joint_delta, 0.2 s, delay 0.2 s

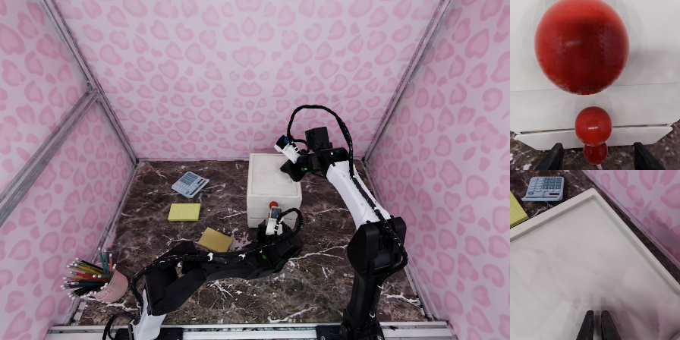R joints 13 113 112 -49 -25 -32, 489 -126 238, 46 55 -70, 79 -61 4, 8. L joints -64 117 74 2 -52 -33, 336 -85 112, 91 -8 -42, -9 -100 -2, 57. Camera -78 -12 896, 65 -1 -76, -1 -100 0

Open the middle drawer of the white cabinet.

R497513491469518503499 L503511510518480506501
